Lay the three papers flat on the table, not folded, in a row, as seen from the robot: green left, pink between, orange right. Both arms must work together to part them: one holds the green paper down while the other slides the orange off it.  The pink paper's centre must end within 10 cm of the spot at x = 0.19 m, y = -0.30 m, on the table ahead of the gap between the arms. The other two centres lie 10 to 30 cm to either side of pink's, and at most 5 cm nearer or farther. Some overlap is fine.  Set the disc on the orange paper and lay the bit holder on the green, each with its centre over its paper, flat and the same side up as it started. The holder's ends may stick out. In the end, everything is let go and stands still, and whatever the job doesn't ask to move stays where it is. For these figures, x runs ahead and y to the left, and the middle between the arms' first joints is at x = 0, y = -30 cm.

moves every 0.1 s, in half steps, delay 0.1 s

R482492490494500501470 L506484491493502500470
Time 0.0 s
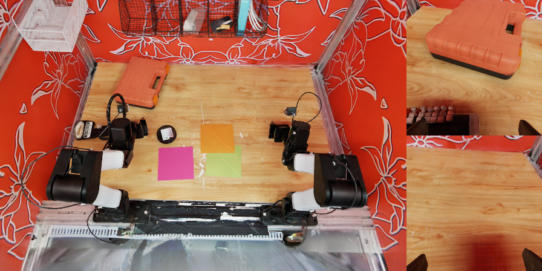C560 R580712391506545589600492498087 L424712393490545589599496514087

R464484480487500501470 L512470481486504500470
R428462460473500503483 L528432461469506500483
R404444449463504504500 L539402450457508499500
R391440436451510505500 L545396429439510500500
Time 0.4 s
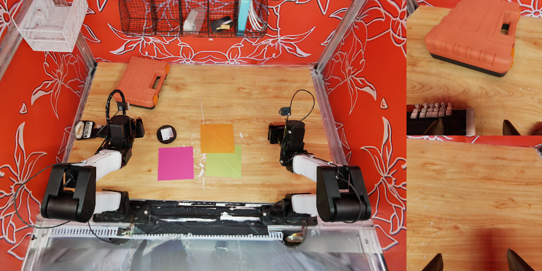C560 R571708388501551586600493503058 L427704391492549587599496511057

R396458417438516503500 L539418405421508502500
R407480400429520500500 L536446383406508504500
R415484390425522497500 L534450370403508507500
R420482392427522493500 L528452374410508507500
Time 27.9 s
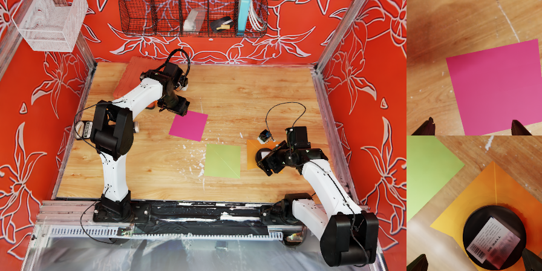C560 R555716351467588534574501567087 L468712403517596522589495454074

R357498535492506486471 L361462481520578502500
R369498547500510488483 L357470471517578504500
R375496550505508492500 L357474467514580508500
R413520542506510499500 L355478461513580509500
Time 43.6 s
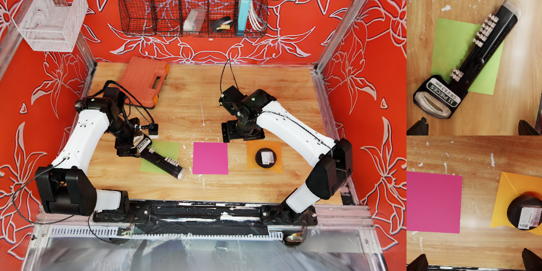C560 R529690360500599515599498510086 L440696354529596502508500400087

R500488504
hold
hold
R499504498
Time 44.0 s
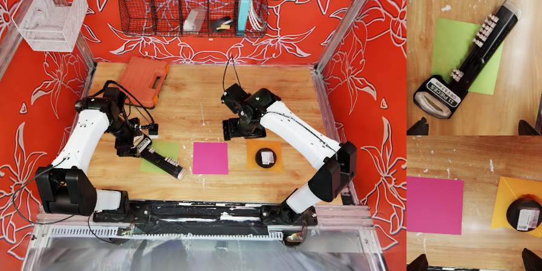C560 R530687361498598518600500509086 L440696354529596502508500400087

R499504498
hold
R499504498
hold
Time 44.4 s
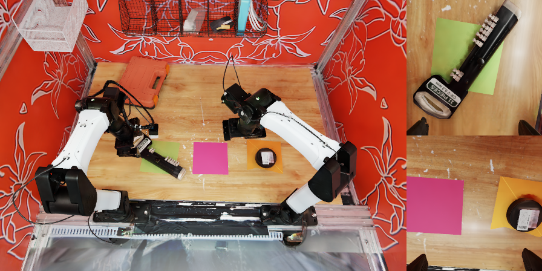C560 R530687361498598518600500509086 L440696354529596502508500400087

hold
hold
hold
hold
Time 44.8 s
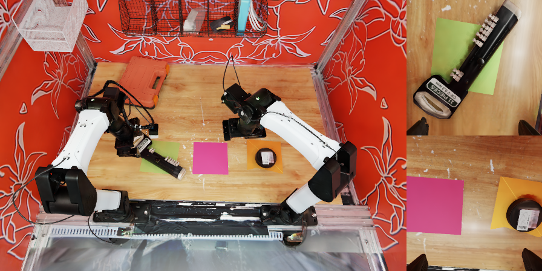C560 R530687361498598518600500510086 L440696354529596502508500400087

hold
hold
hold
hold
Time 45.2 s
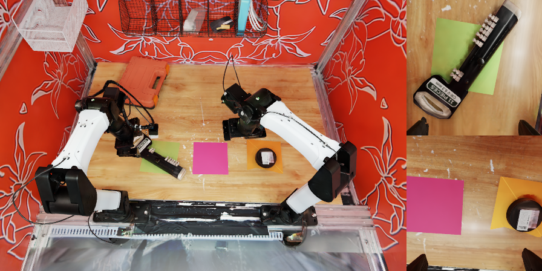C560 R530687361498598518600500510086 L440696354529596502508500400087

done
